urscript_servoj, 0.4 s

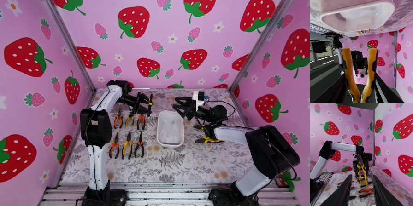R joints 20 100 46 76 -51 22, 360 -43 300, 29 92 26, 96 -28 -7, 49. L joints -8 128 117 -85 73 -77, 393 87 226, -19 -94 -30, 97 -22 9, 54. Camera -49 63 797, 64 0 -77, -1 -100 -1
servoj([0.3448, 1.7467, 0.7994, 1.3303, -0.8973, 0.3816]) # right
rq_move(120) # right
servoj([-0.1441, 2.2274, 2.0345, -1.4820, 1.2668, -1.3467]) # left
rq_move(107) # left

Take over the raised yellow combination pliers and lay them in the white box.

servoj([0.2812, 1.4781, 0.6526, 0.7929, -0.8242, 0.6142]) # right
rq_move(119) # right
servoj([-0.2965, 2.2756, 2.1446, -1.4830, 0.9012, -1.1792]) # left
rq_move(216) # left
